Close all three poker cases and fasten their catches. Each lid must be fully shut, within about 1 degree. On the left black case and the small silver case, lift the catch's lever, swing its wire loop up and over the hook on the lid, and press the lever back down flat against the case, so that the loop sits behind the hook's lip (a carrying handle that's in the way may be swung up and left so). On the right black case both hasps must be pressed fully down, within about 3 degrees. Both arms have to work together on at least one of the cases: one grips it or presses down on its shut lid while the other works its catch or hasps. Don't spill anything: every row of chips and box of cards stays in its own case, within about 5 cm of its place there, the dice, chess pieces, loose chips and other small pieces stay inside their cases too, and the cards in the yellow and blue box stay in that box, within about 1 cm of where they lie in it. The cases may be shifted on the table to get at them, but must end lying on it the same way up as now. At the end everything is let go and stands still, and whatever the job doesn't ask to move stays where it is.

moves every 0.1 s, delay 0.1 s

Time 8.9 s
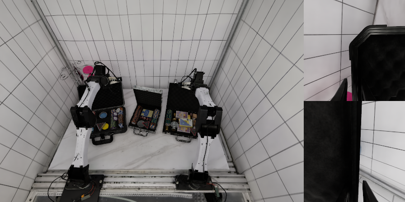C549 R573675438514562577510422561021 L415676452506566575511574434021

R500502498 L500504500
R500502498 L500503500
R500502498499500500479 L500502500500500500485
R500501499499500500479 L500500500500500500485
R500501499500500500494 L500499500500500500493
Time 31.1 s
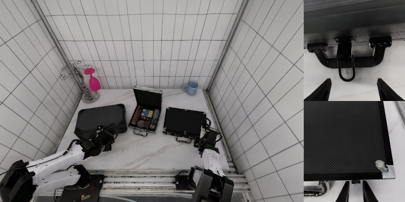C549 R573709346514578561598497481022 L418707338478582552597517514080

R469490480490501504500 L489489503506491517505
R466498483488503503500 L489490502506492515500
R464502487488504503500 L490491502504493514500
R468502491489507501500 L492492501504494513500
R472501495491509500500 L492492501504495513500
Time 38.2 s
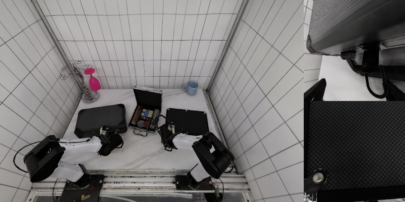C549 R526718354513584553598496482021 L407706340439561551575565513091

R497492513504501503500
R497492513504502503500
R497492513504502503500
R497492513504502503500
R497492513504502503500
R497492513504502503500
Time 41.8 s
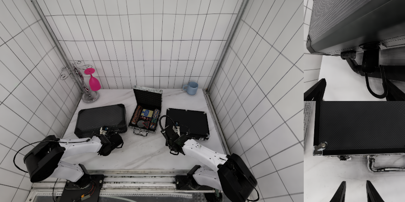C549 R530706345511584554599497485028 L407706340439561551575565513091

R490524512
R495521511
R499519509
R502516508
R504513507
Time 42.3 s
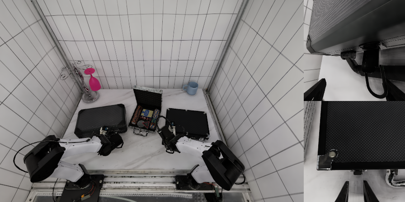C549 R525713350509583555599499486023 L407706340439561551575565513091

R505512506
R505510502
R505509502
R505508503
R505508504
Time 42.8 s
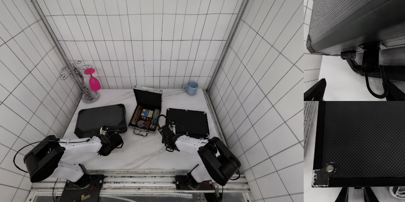C549 R526715353509582556599500486023 L407706340439561551575565513091

R505507503
R503504503
R502502504
R502501504
R502501504
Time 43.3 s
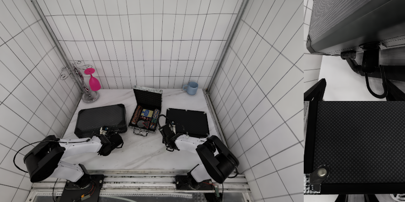C549 R526716353509584554599498486023 L407706340439561551575565513091

R502501504
R502500503
R501499503
R501498503
R501498503
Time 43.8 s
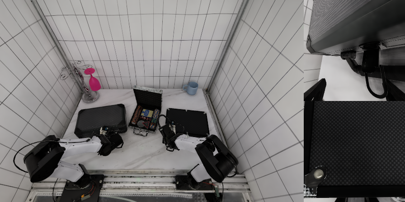C549 R526717353509584554599498486023 L407706340439561551575565513091

R501499503
R501499503
R501499503
R501499502
R501499502
R501499501
R501499501
hold
R502499501
R502499501
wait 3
R500496491
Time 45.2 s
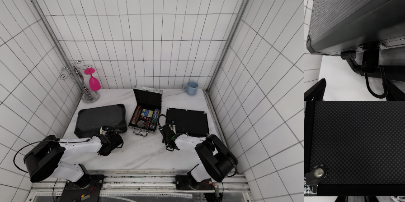C549 R526717354509583554599499486023 L407706340439561551575565513091

R499493482
R508478474500499499518
R516467466498499499518
R528463457493499498531
R534467449488498496522
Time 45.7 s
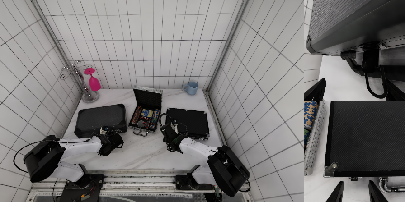C549 R528704353508576565599504484045 L407706340439561551575565513091

R527487455484497494512
R516503464483496494500
R508518471482495494500
R504520475484495495500
R501515479487495497500
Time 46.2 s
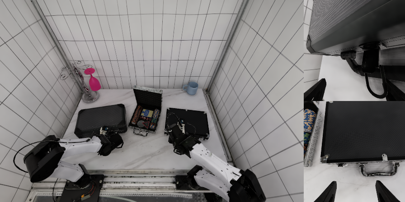C549 R535695346511577563598501482061 L407706340439561551575565513091

R499512481489495499500
R498511483490496500500
R498509486491497500500
R498506489494498500500
R498503493496499500500
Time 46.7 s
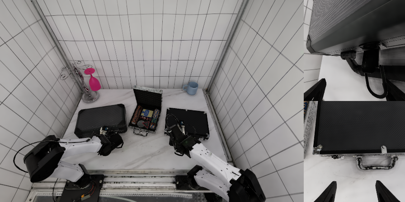C549 R536698343511581557599498485061 L407706340439561551575565513091

R498501497
hold
hold
hold
hold
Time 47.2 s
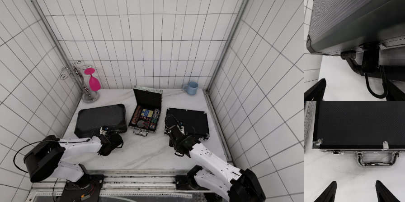C549 R535698341510583555599497486061 L407706340439561551575565513091

R492490510502495498500 L500495499
R483481518503489496500 L501490499
R478476523503486494500 L501487499
R475474525504483493500 L502484499
R475475525504482492500 L501484498
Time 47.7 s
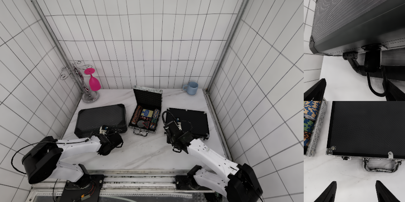C549 R531693346508582557600495494061 L407704340439561551575564514091

R477477524504483492500 L500485498
R475475525504482492500 L499485497
R474474526504481492500 L500485497
R475476524504482492500 L500486497
R474475524504481492500 L500487499
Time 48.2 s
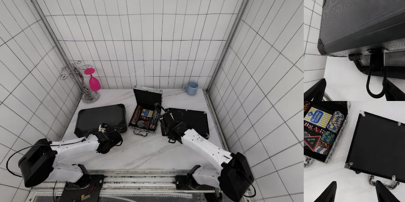C549 R521683356503579561598486513061 L407698340439561551575564514091

R473476524503480491500 L499487500
R474477523503481492500 L499487501
R474477522503481491500 L500488503
R475479521502480490500 L499488504
R476480520502481491500 L498490505
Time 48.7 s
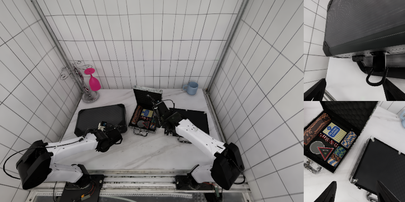C549 R511672366496576565592477532061 L408694341439561551576564514091

R476480522502480490500 L497490507
R477481523502480490500 L497491509
R481485521502482491500 L498492509
R482486524502481490500 L500494512
R484487528502479489500 L500496515
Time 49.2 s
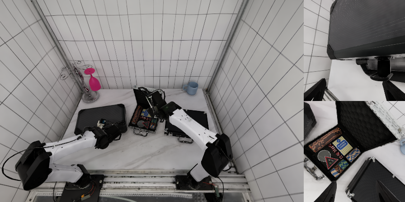C549 R501663375489574566580467550061 L406692343438561550575565514091

R488491524502483491500 L501497514
R490493527502481490500 L501499515
R490495529502478489500 L502500517
R489493539503475489500 L502500515
R490495541504473488500 L504500511
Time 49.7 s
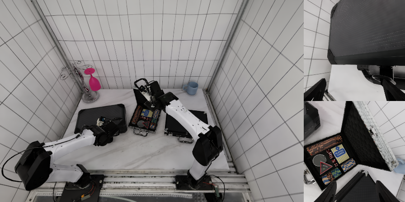C549 R496657386482573566564457564061 L405692347438561550575565514091

R493500527502479490500 L505499508
R494502523502479491500 L504499506
R494502521501480491500 L503499505
R494501524501481492500 L503499504
R497504518501486494500 L502499503
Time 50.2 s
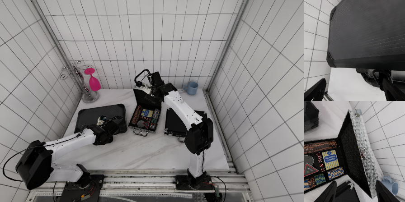C549 R494654399475573564542449575061 L405692349438561550575565513091

R498507512500488495500 L501500502
R498507510499488495500
R497504513500489496500
R499505513500490497500
R500508510499491496500
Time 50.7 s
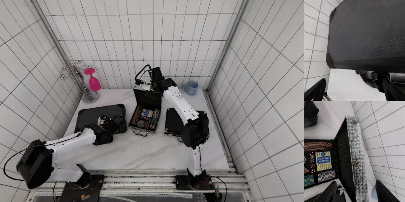C549 R493653405471573562530445578061 L406692350439561551575565513091

R499507510499492497500
R498506511499492497500
R499507510499493497500
R500508506499494498500
R501509503498496499500
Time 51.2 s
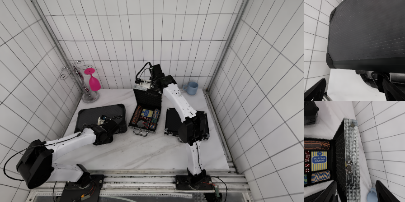C549 R492653408469573561522443579061 L405692350439561551575565514091

R501509502498497499500
R501509502498498499500
R501508503
R501507504
R501506503
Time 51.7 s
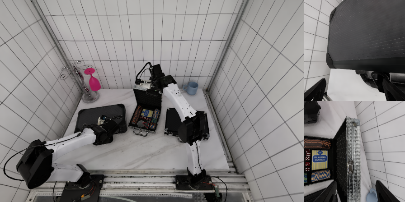C549 R492653408469574560520444580061 L405692350439561551575565514091

R501504502
hold
hold
hold
hold
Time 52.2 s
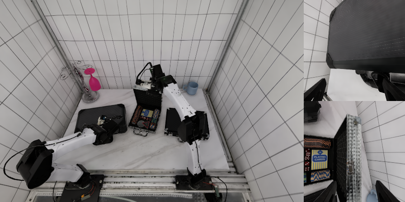C549 R492655409468574559519444581062 L405692350439561551575565514091

hold
R501509506 L501500491
R503518512 L501501483
R504526517 L500506480
R505533521 L498511481
R502531516 L496516486
R499525511 L497519492
R495515497 L499520498
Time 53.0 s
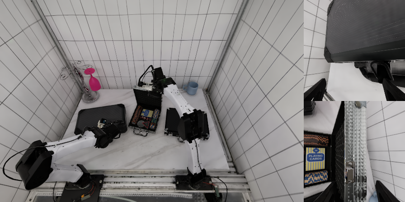C549 R495665413469576557519446582062 L405695345438561550574566512091

R492507488503499502500 L500522501
R491501478505499502492 L500520504
R489489471508499503492 L500518506
R489492466509500502495 L499515509
R489494467510501501500 L498513510
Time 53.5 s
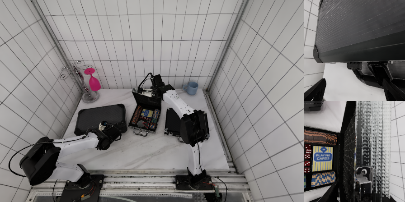C549 R493673406468577556517447583055 L405702346438561550575565513091

R490496468513502501500 L498510511
R490497468515502502500 L498508512
R491500469517503503506 L498506511
R491500471518503503506 L498504511
R493491485516504504500 L500502507
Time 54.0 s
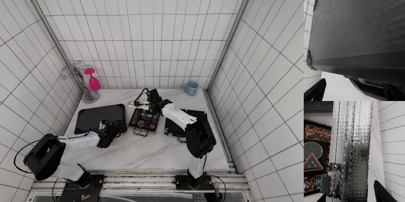C549 R489681389468574559512441580058 L404705349438561549574566512091

R494491490518504505500 L501501507
R494493491519504505500 L501500507504500499500
R495502484520503505500 L501499506504499499500
R492506482519502504500 L501498505505499499500
R493503488520503505500 L504494498505499499500
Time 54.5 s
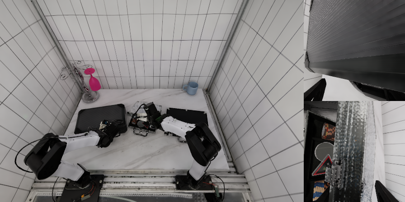C549 R486692379469568566509432573060 L403706350438562548574567509091

R494499493522503505500 L506490492505499499500
R494495496522503506500 L509484483506497498500
R494496497521503506500 L511478475506496498500
R495497498518503505500 L511473468506494498500
R496499498516502505500 L509472462506492498500
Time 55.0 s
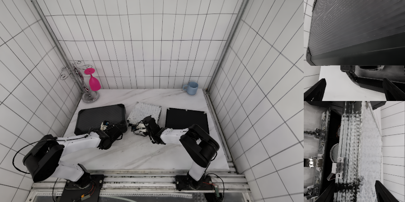C549 R485701372468557575507422562060 L409703346441562551577562513091

R496497498513503505500 L500479469504493500500
R496495497511503505500 L492486478502493501500
R498491494509502506500 L488491486501494502500
R500490490508500507500 L491493491500497502500
R502490484507498507500 L494494493
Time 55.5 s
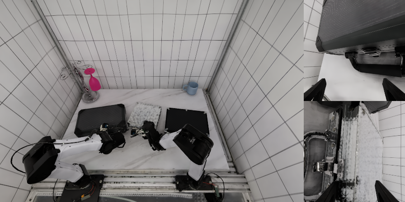C549 R483705369467551579507417556060 L411698339440561551578560520091

R503489479506496507500 L495494494
R503487478506493506500 L496495496
R503484481507491505500 L498497497
R500481486510487502510
R499480489513484500510
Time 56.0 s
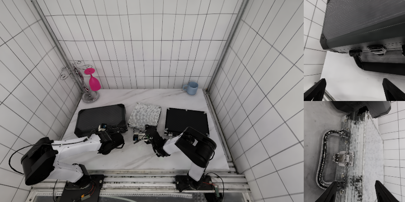C549 R486706362460548578505416554062 L409697338438561550577561521091

R498480493513484499514
R499480495513485498510
R498480497512486498505
R498480496512486498500
R500482494513484497514
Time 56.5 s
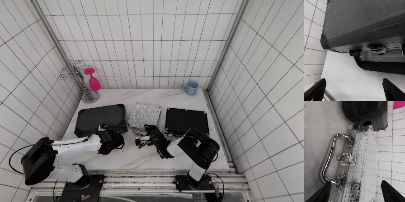C549 R485704359448544573490412546078 L410697338438561550577561520091

R501484492514481495514
R502486492515481494508
R502488493515481495500
R503491495512486497500
R504494497508491500500
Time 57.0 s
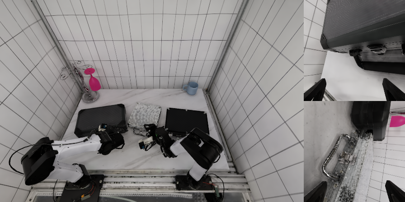C549 R487703359438541566474409532092 L410697338438561550577561520091

R503497497506495501500
R504500498504497502500
R506503498503498501500
R507503500503499502500
R505500499503500502500
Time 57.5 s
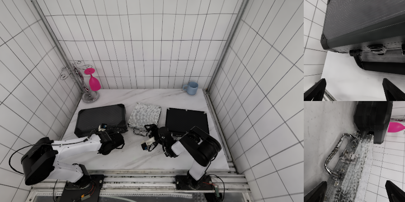C549 R488705359434540564471408527092 L410696338438561550577561520091

R503498498503500502500
R502495498503500502500
R502495498502500502500
R503496497
R503496497
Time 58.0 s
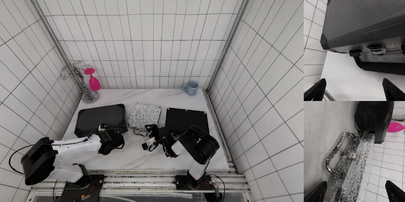C549 R489705359434539564472408526092 L410696338438561550577561521091

R503496498
R501495500
R500494501
R500494501
R500496501
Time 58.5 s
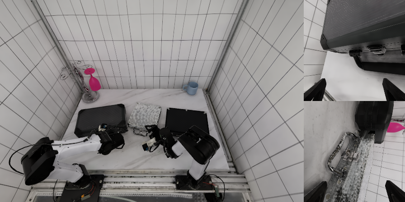C549 R489705358433538564472407526092 L410696338439561550577561521091

R500498500
hold
hold
hold
R500504504 L509492509497502497475
R499507508500502500500 L518485518495504494475
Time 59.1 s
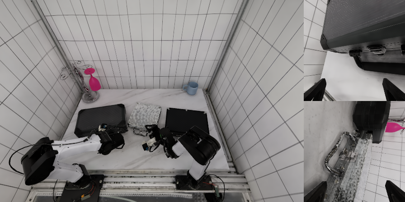C549 R489704359433537565473407525092 L410696338439561551577561520086

R498509512 L525479525492506491487
R497509511 L518487517491505493500
R496504513 L518490516489506494474
R494501513 L520491516487507493474
R493503514 L525486522486508491486
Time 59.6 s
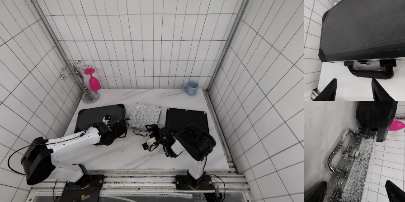C549 R489707361434538565473407526092 L419687347448567552583554513049

R494504511 L519490515488507492500
R496503507 L520493514487507493478
R496501504 L522495515486508493478
R496502504 L526491521486508491488
R497502504 L529493524487509489487
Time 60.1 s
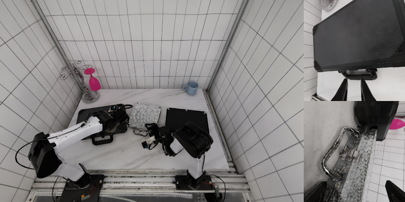C549 R489707363435537566473407526092 L428680357458576549588547501020

R497502503 L530496524486509488488
R497502503 L528501520486509489495
R498501501 L529507521486509489493
L531511522486509489493
L528511519488508490500
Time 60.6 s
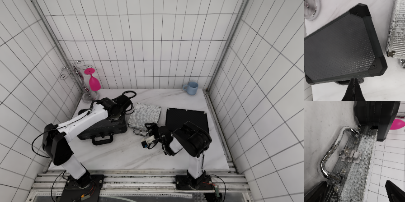C549 R488708364434537566473407526092 L439676368471586543592537487000

L529515521489508489500
L530517522489508488500
L528517522490507489500
L530519524490507488500
L531520524489508488500
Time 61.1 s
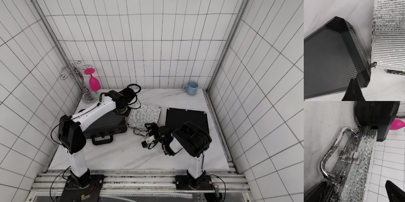C549 R488708364434537566473407526092 L449680378483592535593527476000

L529517522490507488500
L529519523490507488500
L529520522489507489500
L528518521490507489500
L526521519490506490500
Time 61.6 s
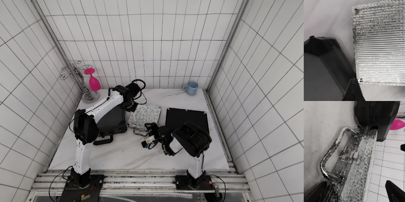C549 R488708364434537566473407525092 L460686389495596528593515467000

L523524515489506490500
L517525510491505492500
L510528504493503493500
L504526498494502495500
L503524500496501495500
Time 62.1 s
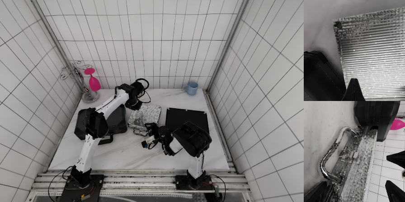C549 R488708364434537566473407525092 L467694394501598521592507461000

L504518504498501494500
L504516505499500494500
L504515504500500494500
L503515504500500495500
L503513503500500495500
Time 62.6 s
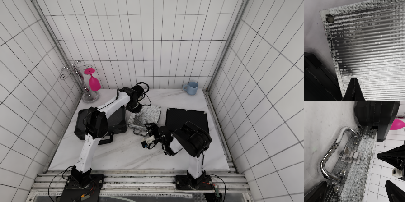C549 R488708364434537566473407525092 L467701393501598518591507460000

L504509505501500494500
L504510505501500494500
L504513505500500494500
L504515505500500495500
L504518505499500495500
